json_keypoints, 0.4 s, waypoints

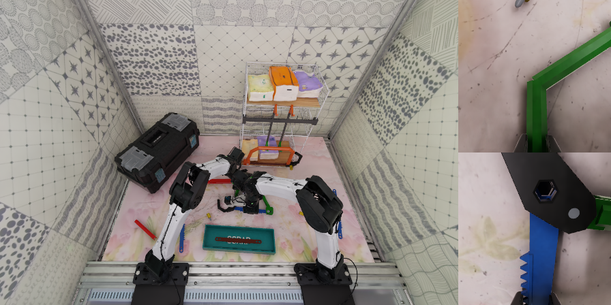R 254 -43 19, 0 0 -100, 99 -10 0, 21. L 369 -51 15, -13 -63 -77, -98 21 -1, 16. Camera -119 62 894, 63 -1 -78, 0 -100 1
{"right": {"points": [254.2, -42.2, 139.4, 233.6, -40.4, 19.4, 274.4, -44.7, 19.3]}, "left": {"points": [384.9, 25.0, 106.9, 351.7, -46.8, 14.9, 386.6, -54.5, 15.2]}}

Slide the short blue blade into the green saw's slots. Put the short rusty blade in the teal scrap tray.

{"right": {"points": [254.2, -43.5, 139.2, 222.2, -40.7, 19.3, 285.7, -47.4, 19.1]}, "left": {"points": [385.1, 24.8, 106.8, 340.0, -44.4, 14.7, 398.8, -57.3, 15.4]}}
